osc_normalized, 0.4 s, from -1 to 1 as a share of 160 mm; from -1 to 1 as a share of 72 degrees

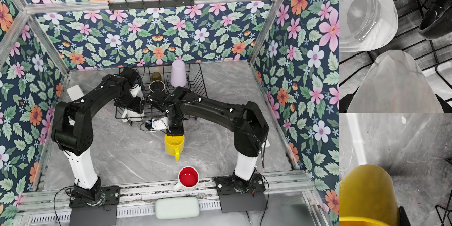R 215 -43 126, 2 4 -100, 100 -5 1, 7. L 376 143 98, 19 -8 -98, -41 -91 0, 94. Camera -162 -8 885, 53 -3 -85, -8 -100 -2

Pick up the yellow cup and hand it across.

[0.420, 0.279, 0.459, 0.409, -0.130, -0.052, 1.00, -0.082, 0.038, 0.092, 0.009, 0.039, -0.003, -0.99]
